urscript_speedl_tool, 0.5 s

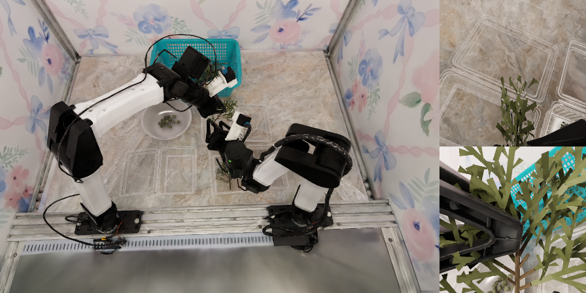R -11 700 447, -37 8 93, 74 64 24, 48. L 6 651 477, 62 77 17, 42 -14 -90, 16. Camera 838, 0 89 46, 100 0 0

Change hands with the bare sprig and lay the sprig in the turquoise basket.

speedl(in_tool([0.005, -0.010, -0.108, -0.09, -0.37, -0.07]), a=5) # right
rq_move(111) # right
speedl(in_tool([0.004, -0.013, -0.005, 0.03, -0.01, 0.04]), a=5) # left
rq_move(255) # left
